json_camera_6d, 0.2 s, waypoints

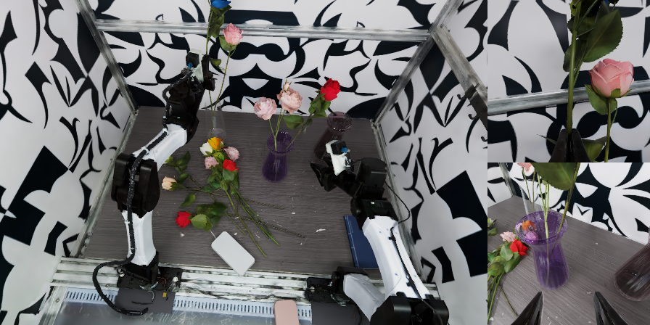R 240 0 822, -47 -47 75, 86 -43 27, 46. L -121 -334 841, 27 -94 22, 96 26 -8, 2. Camera 928, 1 -54 -84
{"right": {"position": [0.240, 0.000, 0.822], "rotation": [-0.191, -0.770, -0.609, 0.861, -0.429, 0.272], "gripper": 0.046}, "left": {"position": [-0.121, -0.334, 0.841], "rotation": [-0.017, -0.229, -0.973, 0.962, 0.263, -0.079], "gripper": 0.002}}

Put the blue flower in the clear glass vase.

{"right": {"position": [0.240, 0.000, 0.822], "rotation": [-0.191, -0.769, -0.610, 0.862, -0.429, 0.271], "gripper": 0.046}, "left": {"position": [-0.125, -0.317, 0.852], "rotation": [-0.064, -0.174, -0.983, 0.962, 0.253, -0.107], "gripper": 0.000}}
